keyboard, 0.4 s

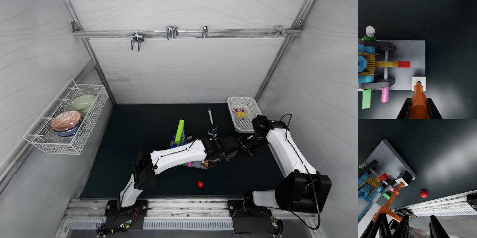R 281 684 344, -48 88 1, 61 34 -72, 23. L 144 688 354, 8 87 48, 98 1 -19, 19. Camera 862, -1 76 65, 100 1 0

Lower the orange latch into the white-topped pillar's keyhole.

L> f8 x19
